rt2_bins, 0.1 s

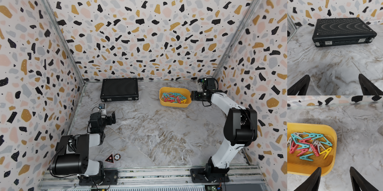R 475 -316 129, 60 4 -80, -2 -100 -6, 55. L 364 301 93, 91 -7 -40, -6 -100 3, 94. Camera -134 80 879, 64 -3 -77, -2 -100 2

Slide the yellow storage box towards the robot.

0 135 128 128 131 136 127 133 128 128 128 128 128 128 0
